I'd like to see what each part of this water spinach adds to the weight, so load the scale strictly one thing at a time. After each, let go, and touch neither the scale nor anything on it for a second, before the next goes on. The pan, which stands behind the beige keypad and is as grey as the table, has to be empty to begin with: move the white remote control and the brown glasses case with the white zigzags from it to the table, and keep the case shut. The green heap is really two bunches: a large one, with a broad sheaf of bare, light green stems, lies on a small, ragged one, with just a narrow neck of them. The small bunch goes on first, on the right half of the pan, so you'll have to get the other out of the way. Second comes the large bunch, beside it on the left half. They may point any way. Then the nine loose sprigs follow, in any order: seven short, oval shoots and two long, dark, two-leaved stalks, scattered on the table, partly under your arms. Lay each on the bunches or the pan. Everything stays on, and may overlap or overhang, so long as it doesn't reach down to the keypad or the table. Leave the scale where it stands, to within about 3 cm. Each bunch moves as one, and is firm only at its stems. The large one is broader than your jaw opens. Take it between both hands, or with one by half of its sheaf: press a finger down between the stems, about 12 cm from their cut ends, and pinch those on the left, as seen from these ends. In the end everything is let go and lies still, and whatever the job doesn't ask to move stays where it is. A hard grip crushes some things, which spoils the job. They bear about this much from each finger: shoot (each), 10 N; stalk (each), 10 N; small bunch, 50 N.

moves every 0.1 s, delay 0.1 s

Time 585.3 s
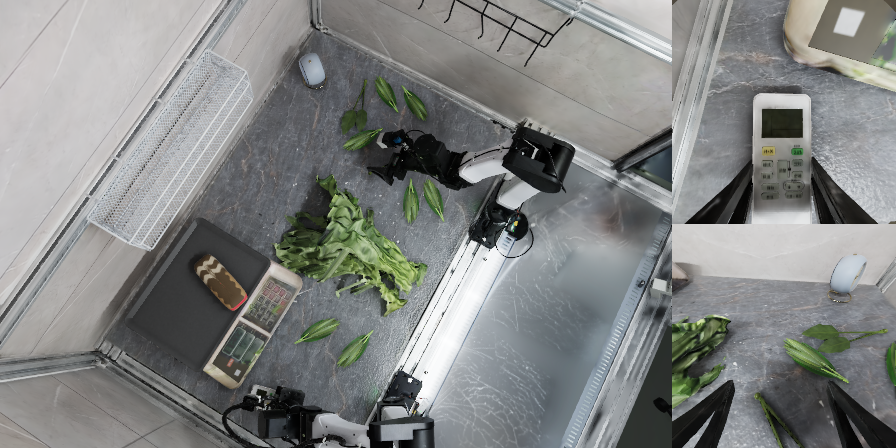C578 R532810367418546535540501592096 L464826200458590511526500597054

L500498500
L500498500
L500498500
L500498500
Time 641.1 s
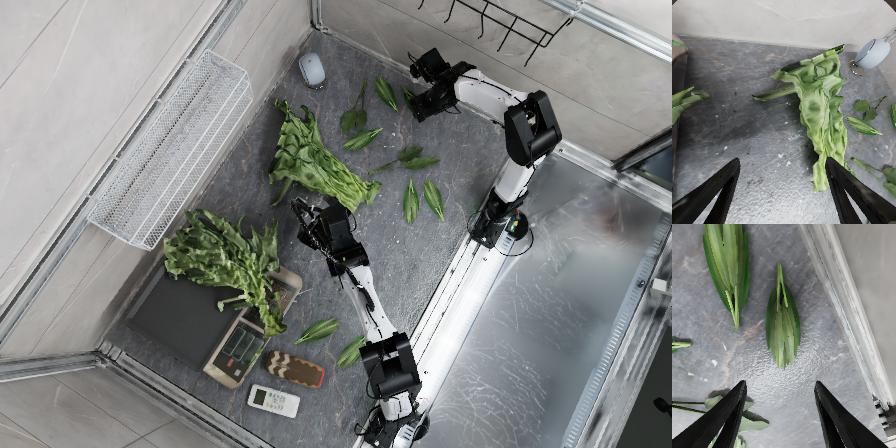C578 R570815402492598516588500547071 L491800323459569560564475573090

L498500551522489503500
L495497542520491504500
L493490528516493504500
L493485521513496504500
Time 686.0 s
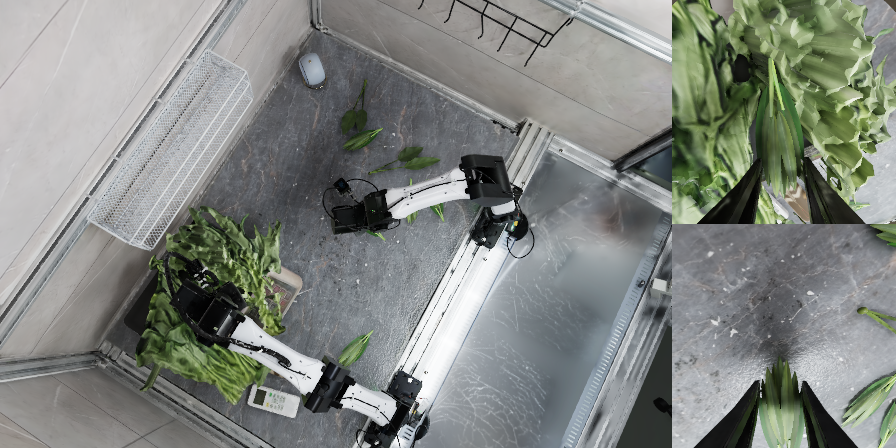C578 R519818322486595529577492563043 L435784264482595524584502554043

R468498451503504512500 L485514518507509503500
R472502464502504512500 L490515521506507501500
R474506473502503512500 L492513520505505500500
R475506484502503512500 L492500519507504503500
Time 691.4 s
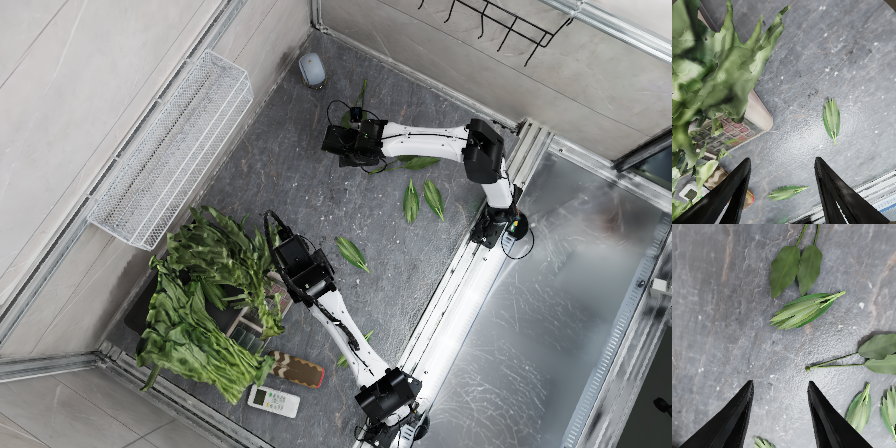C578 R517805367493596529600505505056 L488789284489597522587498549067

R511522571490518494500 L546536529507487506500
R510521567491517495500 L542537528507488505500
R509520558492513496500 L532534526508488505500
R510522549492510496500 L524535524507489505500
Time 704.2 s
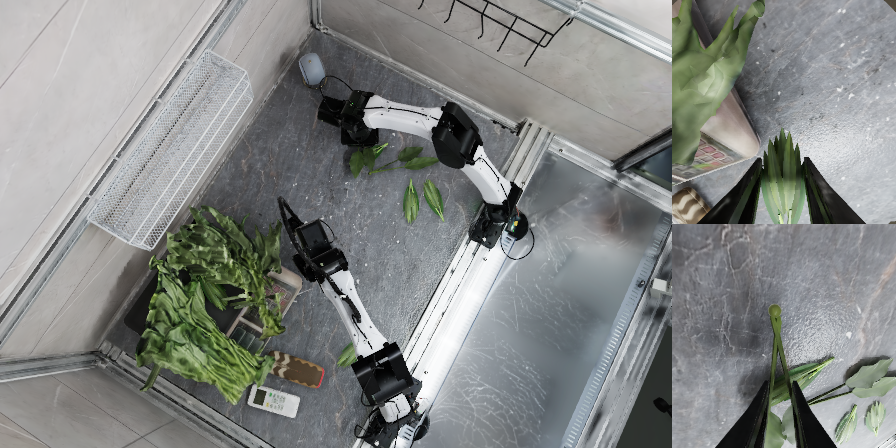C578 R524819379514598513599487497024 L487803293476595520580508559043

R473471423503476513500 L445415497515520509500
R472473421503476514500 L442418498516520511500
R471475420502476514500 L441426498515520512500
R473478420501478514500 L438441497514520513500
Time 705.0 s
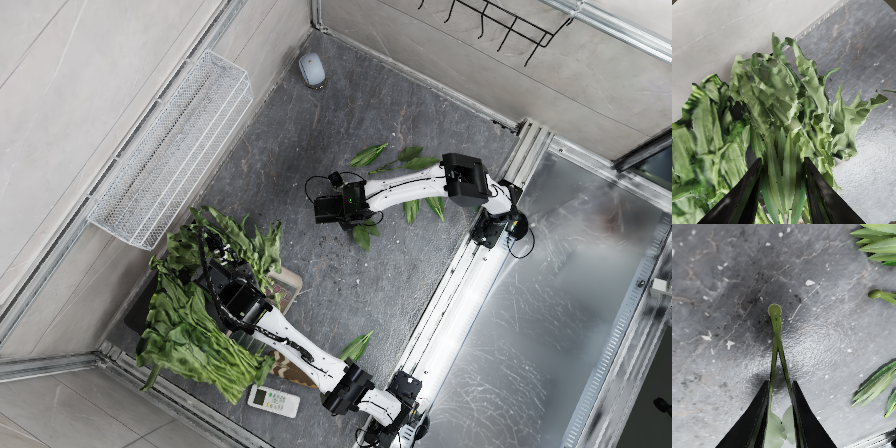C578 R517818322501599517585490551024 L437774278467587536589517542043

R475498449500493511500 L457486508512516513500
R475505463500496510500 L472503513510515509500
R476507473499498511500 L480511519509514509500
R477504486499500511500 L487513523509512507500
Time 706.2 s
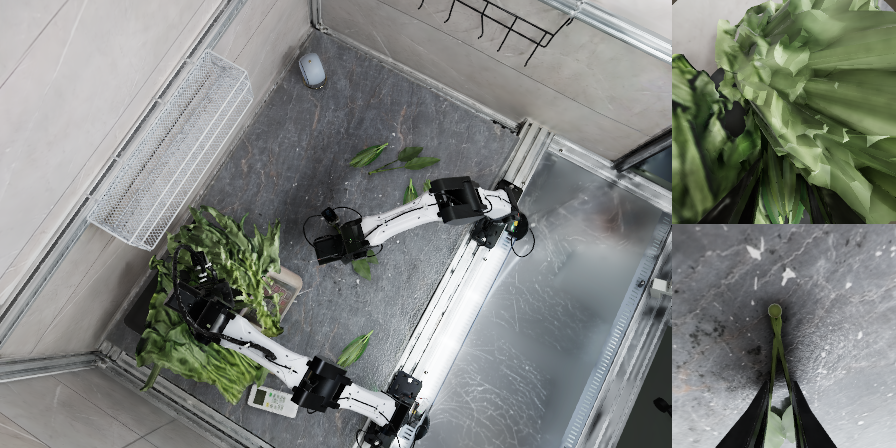C578 R514827305497599517579492561024 L425795273476589538595514528043

R484495496499501509500 L489479520510504509500
R484495496499501509500 L490479520510503509500
R484495496499501509500 L490480518509503509500
R484496496499501509500 L491481515508502508500
R484495496499501509500 L492481510506501507500
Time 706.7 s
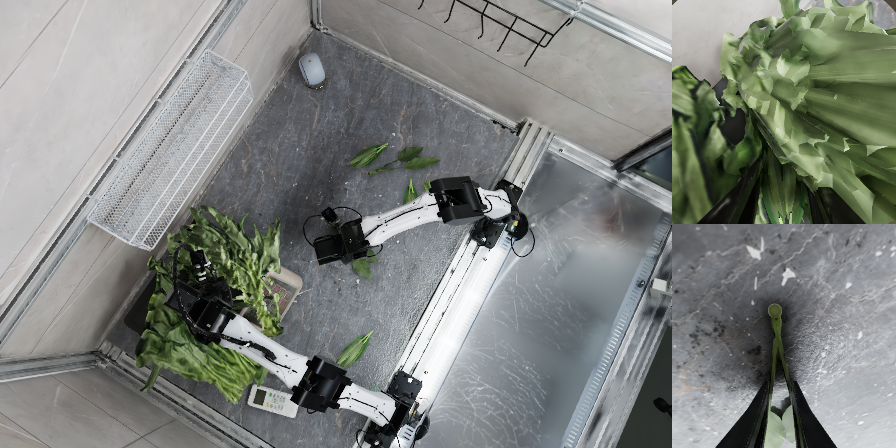C578 R514827305497599517579492561024 L423795275474587543595515527043

R484495496499501509500 L495484507504501505500
R484496496499501509500 L498487503502500503500
R484495496499501509500 L500489500
R484495496499501509500 L502491499
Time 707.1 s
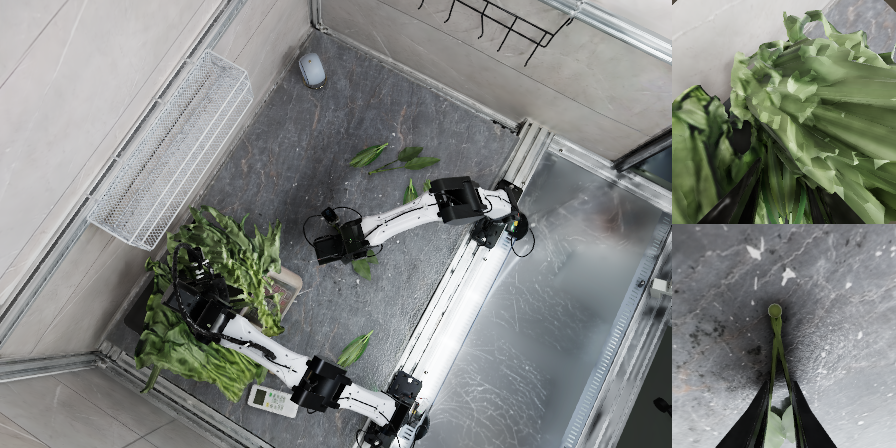C578 R514827305497599517579492561024 L421793277471583547595518527043

R484496496499501509500 L502491498
R484495496499501509500 L502492498
R484495496499501509500 L502492498
R484495496499501509500 L502492498
R484496496499501509500 L502494498
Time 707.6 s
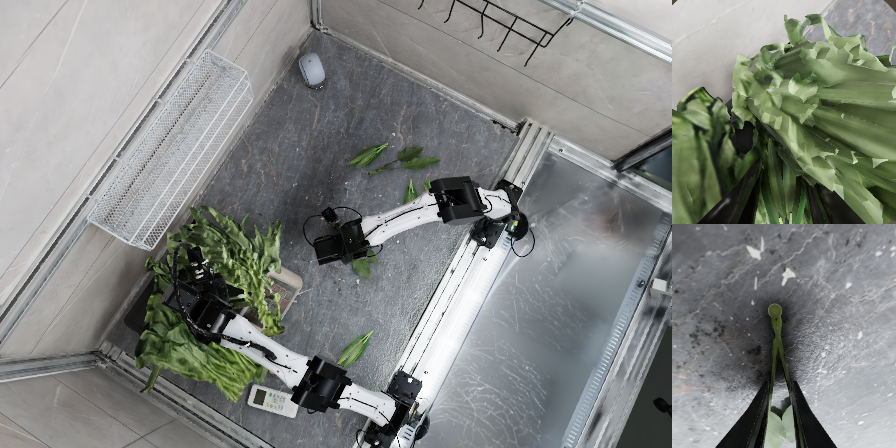C578 R514827305497599517579492561024 L421792277470583547594519527043

R484496496499501509500 L502498498
R484495496499501509500 L501502498
R484495496499501509500 L501504499
R484495496499501509500 L500504499
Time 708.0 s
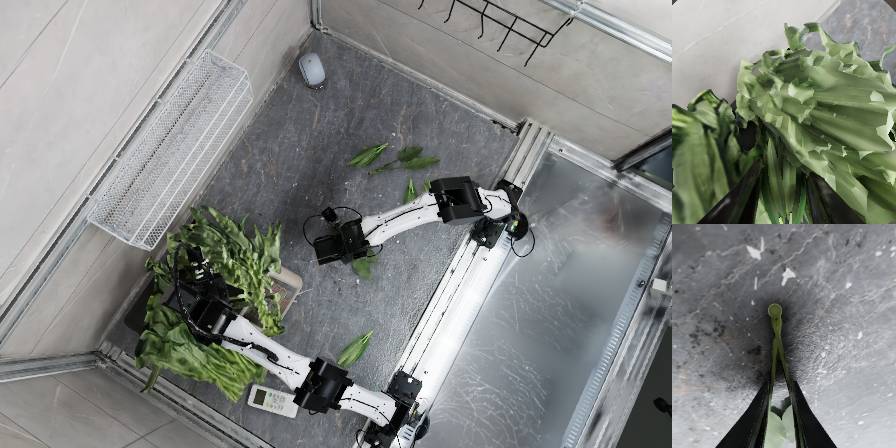C578 R514827305497599517579492561024 L421790277470583547594519527043

R484495496499501509500 L500504499
R484495496499501509500 L499504499
R484496496500501509500 L499503500
R484496496499501509520 L499503500500500500511
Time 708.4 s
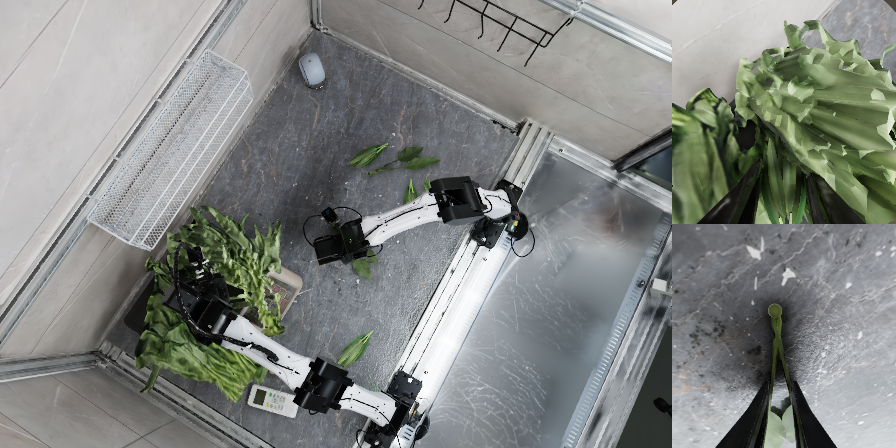C578 R514827305497599517579492561024 L422790277470583547594519527043

R484495496499501509520 L500503500500500500511
R483496495499501509512 L500503500500500500507
R483496494498501509500 L500503500
R483496494498501509500 L500503500
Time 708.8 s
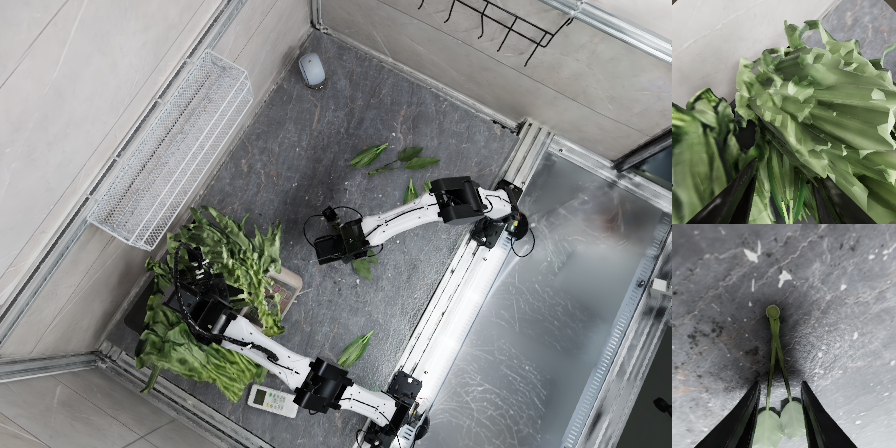C578 R515826305497598518579491561043 L422790277470583547594519527053

R483496494498501509500 L500503500
R483496494498501509500 L500502500
R483496494498501509500
R483482493498500509500 L503486497
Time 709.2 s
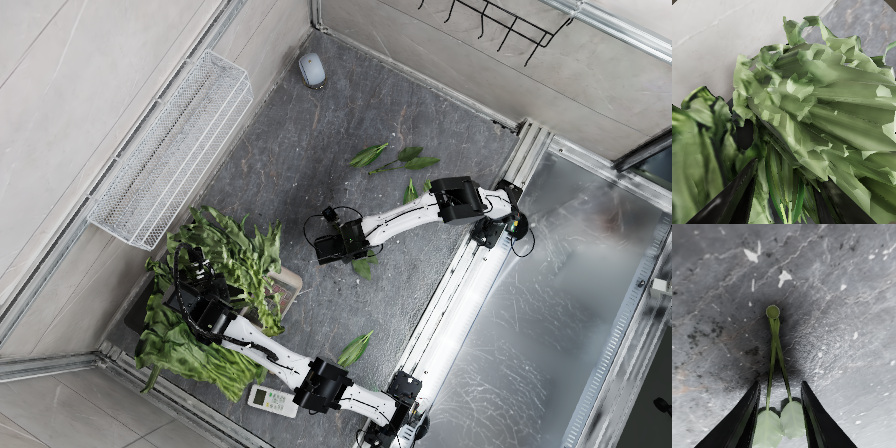C578 R515826305497598518579491561043 L422791277470583547594519527053

R485469492498500509500 L507472494
R489458497498495507500 L513458492500499500500
R493447503498491507500 L517446492500498499500
R503444520497482505500 L532450496500497498500
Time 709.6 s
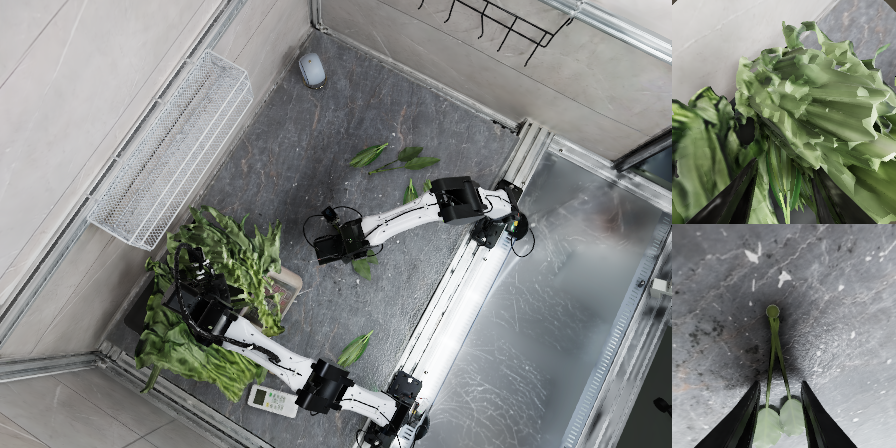C578 R515825306498598518577490563043 L423786276470583546594519527053

R512441536495476504500 L547462500499496496500
R524448558495465501505 L569485506497494492500
R531458570495456499505 L578501511496492490500
R535470572494447498506 L579516515496489490500
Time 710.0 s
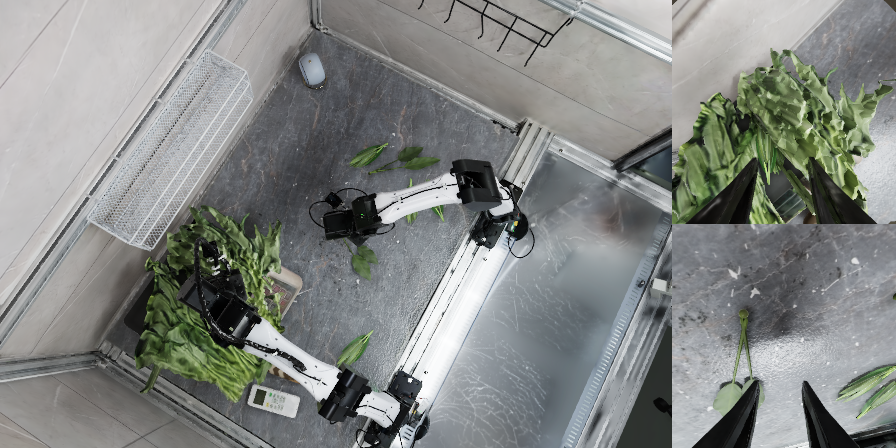C578 R523815319500599514561489578046 L439773277471584545594517529053

R534477570493441498500 L573520518497486491500
R531483566492440500500 L568525518498483492500
R528486565492440502500 L565527519499482493500
R523490557493447505500 L564531519498481493500
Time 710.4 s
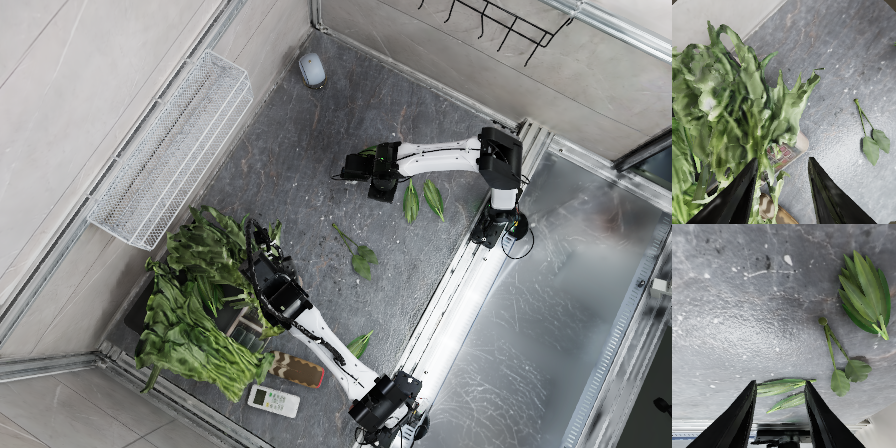C578 R539814344508600505519494598050 L468780283477589538594509534053

R517492550495454507500 L563532519498480494500
R509495537497464508500 L561536520498480494500
R502498529499471510500 L560539518498479494500
R494494517501480510500 L555542517498480495500
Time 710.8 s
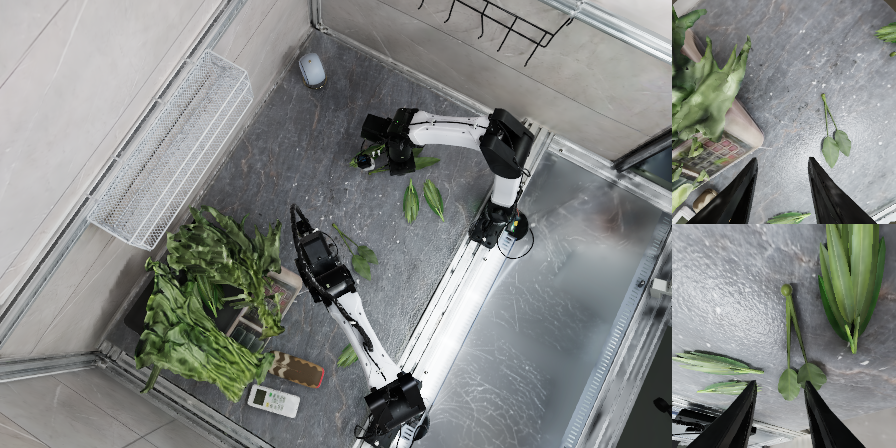C578 R550817361511599498483504598050 L493791290480593532590504544053

R489491509501487510500 L552544517498481495500
R486487506502493509500 L542547515498483496500
R486486505502496509500 L533552513496485497500
R487486505502498508500 L520554508495487498500
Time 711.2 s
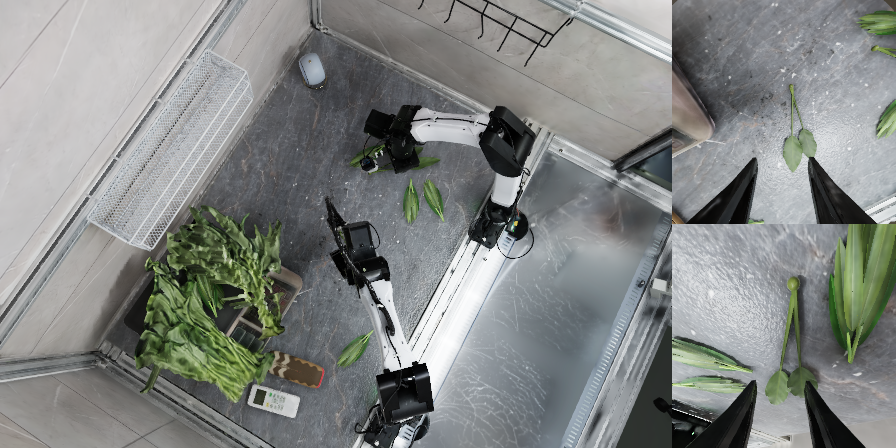C578 R550818362509600498470505595050 L511799296481593531585500552053

R488486505502499508500 L510551505495489499500
R489487505502500508500 L502536501496492500500
R490487505503500507500 L497525499497494500500
R492490503502500505500 L496517498496496501500
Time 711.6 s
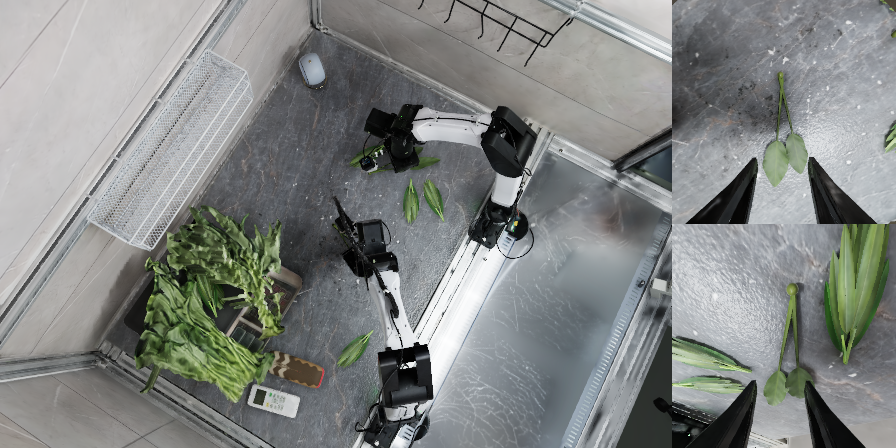C578 R549817363505600498468504595050 L518811299481594528580498560053

R495494502 L496516496495497501500
R497498501 L497516494494497501500
R498499501 L497516494494498501500
L498515495495498500500
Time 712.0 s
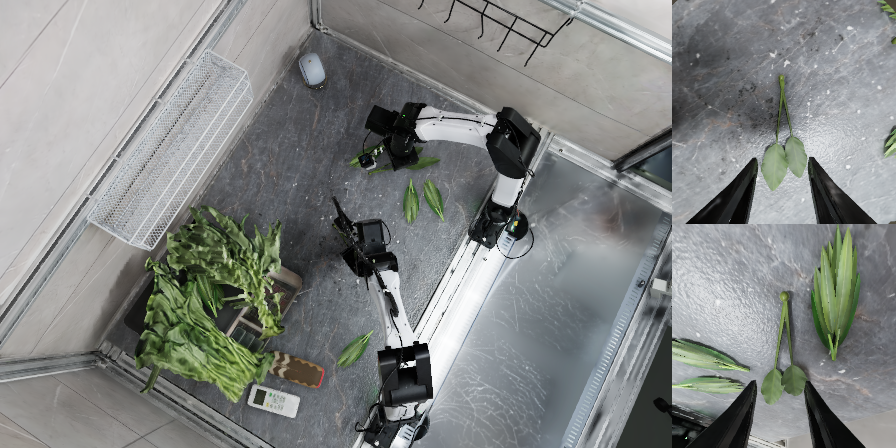C578 R548815363502600499468501595050 L518812299481594529579497561053

L499510496496499500500
L499504497
L499501497
L500500498
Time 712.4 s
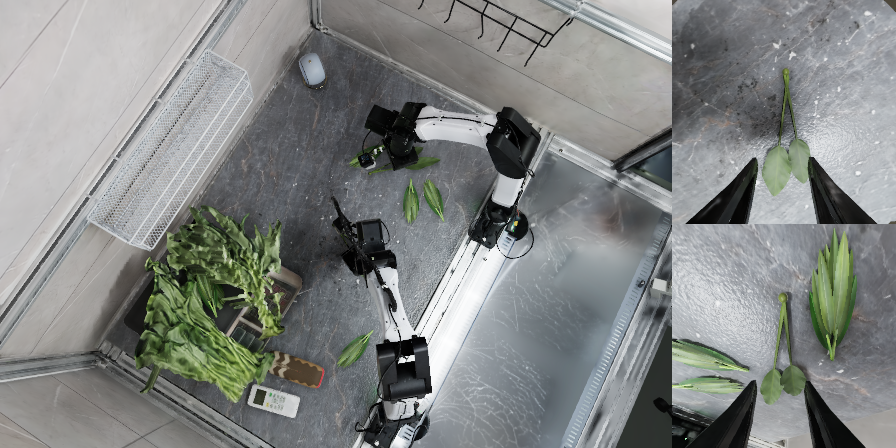C578 R547815364502600500468501595050 L517816298480595525578500562053

hold
hold
R501502499
R501502499
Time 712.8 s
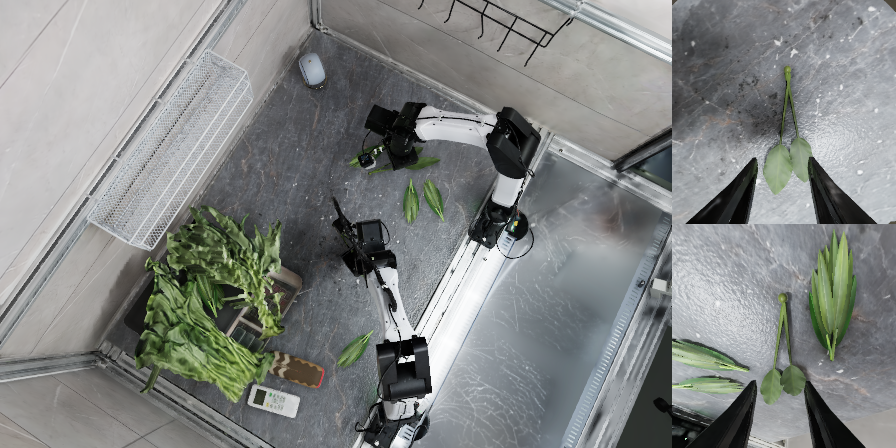C578 R547815364501600500468501595050 L517816298480595524578501562053

hold
R501502499
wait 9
R499509501 L497507508
R498518501 L494514515
R497525502 L493522518
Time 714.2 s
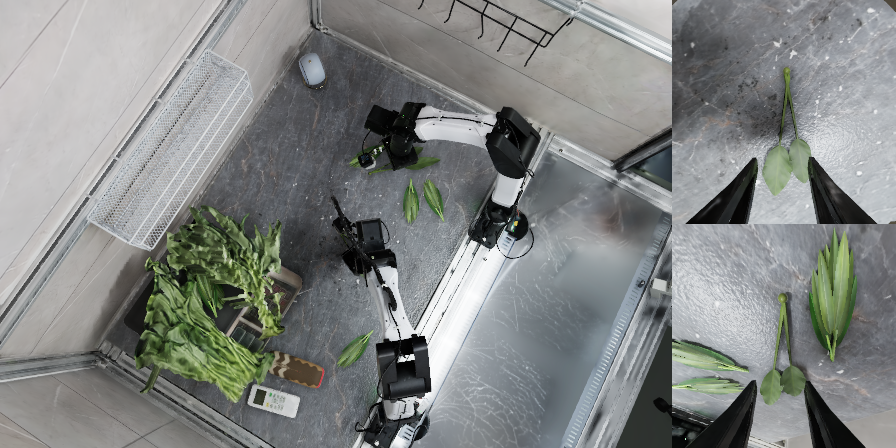C578 R547816364502600500468501595050 L517816299480595524578501562053

R499529501 L494527516
R499524501 L495521512
R498518501 L495514510503499501500
R497512501 L495507507504499501500
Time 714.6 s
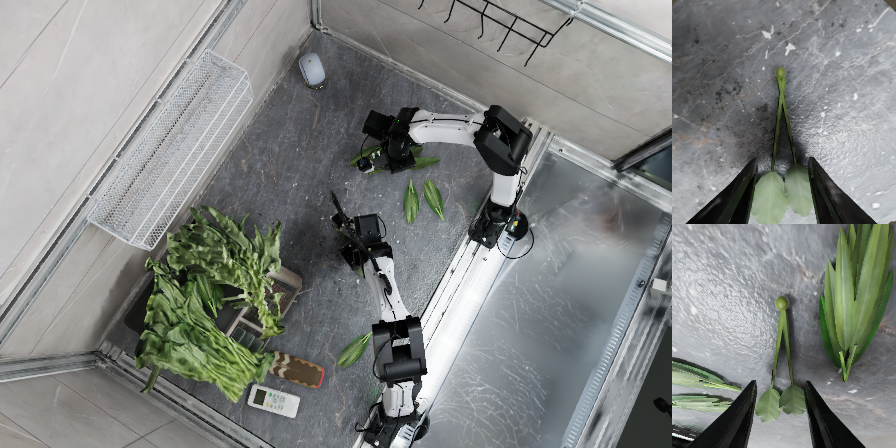C578 R547823364503600499468502595050 L516825302480596521578502562053

R499509501 L496504505503500500500
R500508500 L496504503
R502507500 L497505500
R502506499 L497505500
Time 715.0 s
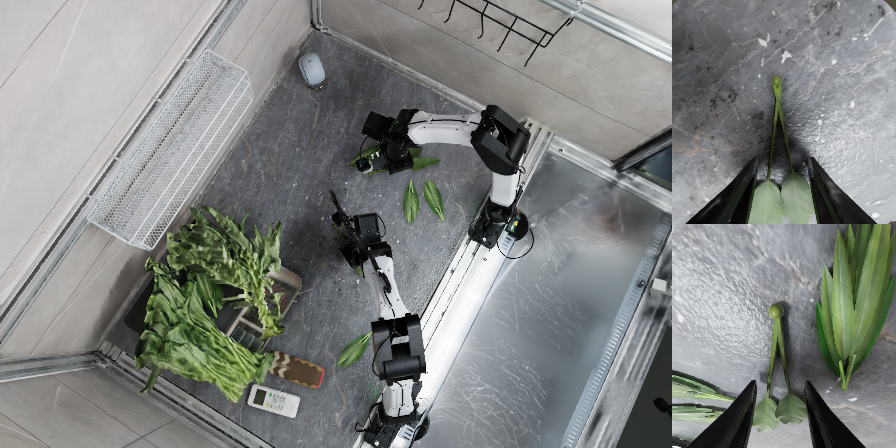C578 R546825364502600500468501595050 L516826304480595524578501562053

R503505499 L498504500
R503504498 L498503500
R503504498 L498503499
R503504498 L498503499
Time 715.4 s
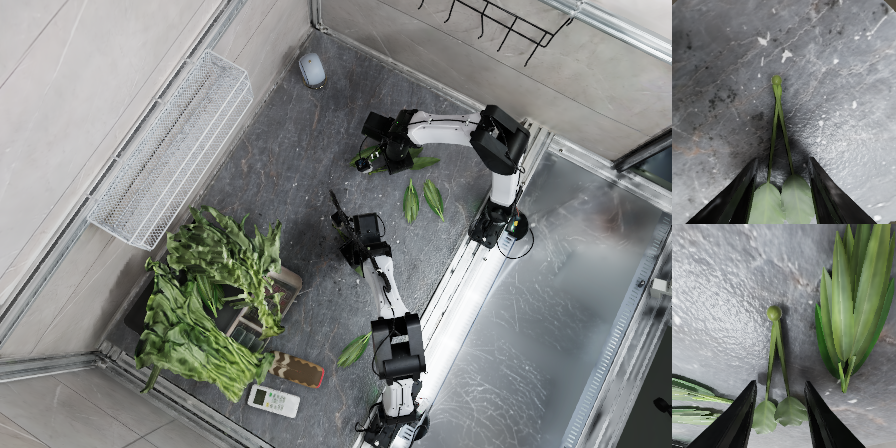C578 R546826364501600500468501595050 L516826304480595524578501562053

R503503499 L498503499
R501502500 L499503498
L501504497
L502504497
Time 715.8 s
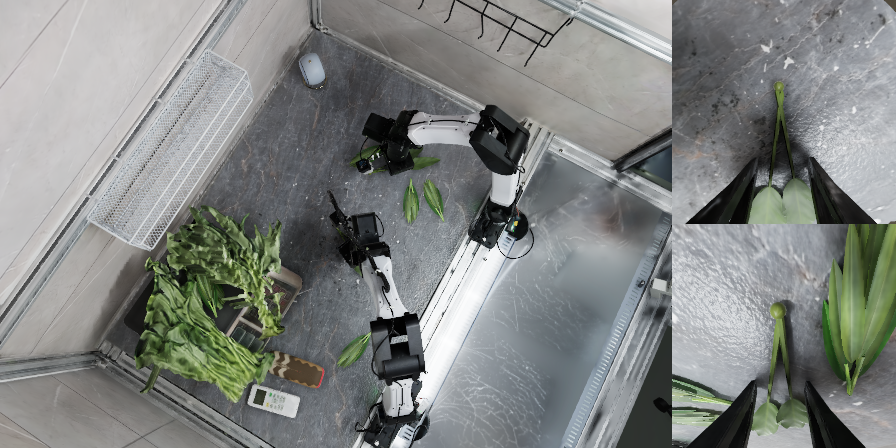C578 R547826364502600499468501595050 L515826304479595525578500563053

L502503497
L501501499
hold
hold
R500500500500501500484
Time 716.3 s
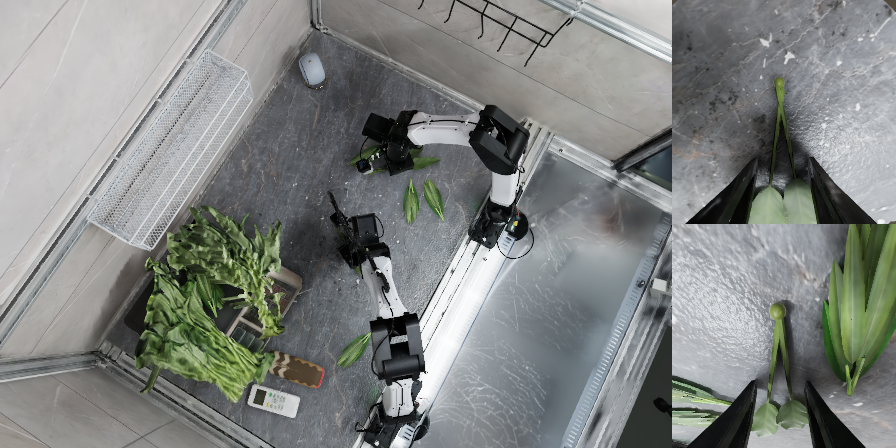C578 R547827364502600499468501595050 L515827304480595524578500562053

R500500500500501500484
R500499500500501500490
hold
hold
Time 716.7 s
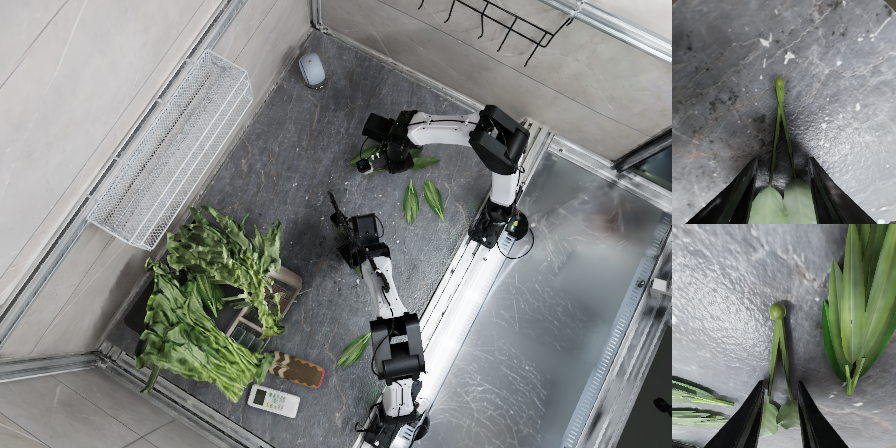C578 R547827364502600499468501595034 L515827304480595524578500562053

hold
R500500500500500500488
R500500500500500500488
R500500500500500500493
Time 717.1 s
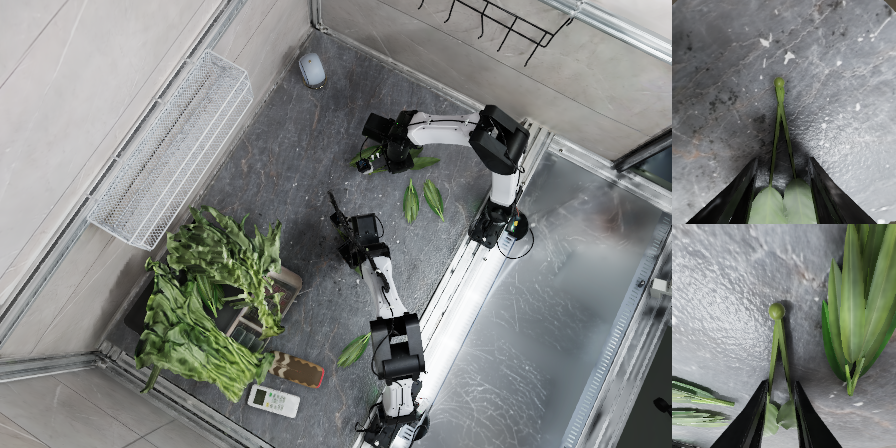C578 R547827364502600499468501595027 L515827304480595524578500562053

hold
hold
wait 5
L501500499500500500481
L500500499500500500481
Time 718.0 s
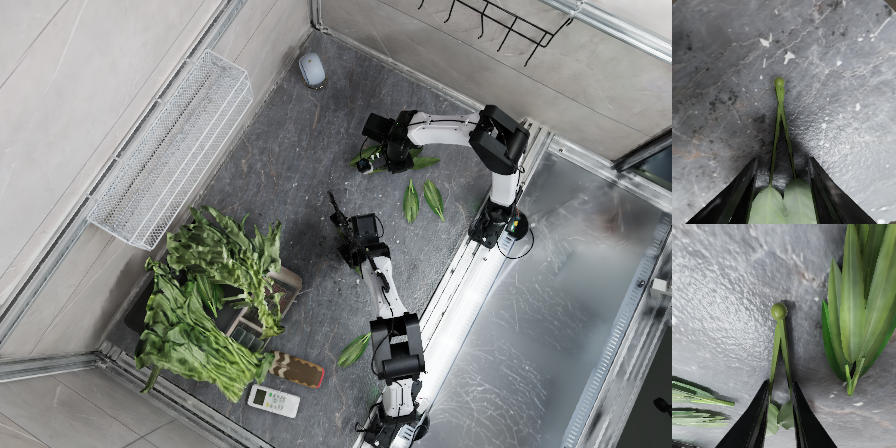C578 R547827364502600499468501595024 L515827304480595524578500562049

L500500499500499501489
hold
hold
hold
L499500499500499501488
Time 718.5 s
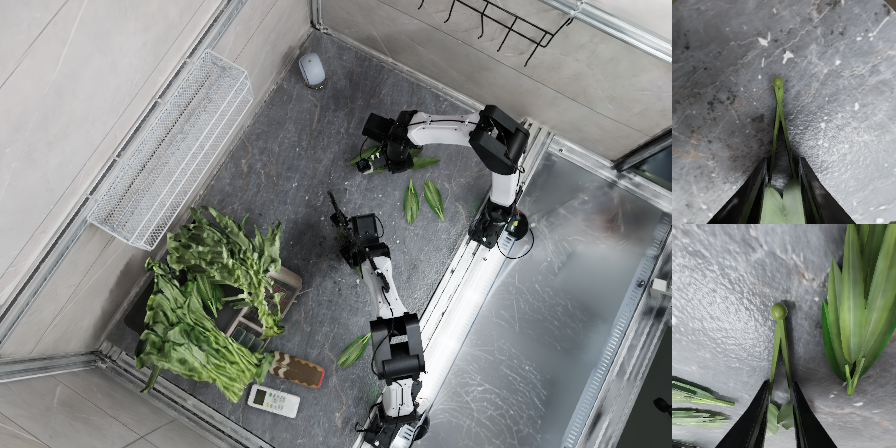C578 R547827364502600499468501595024 L515827304481595525578500562035

L499500499500499501488
L499500499500499501493
hold
L498500499
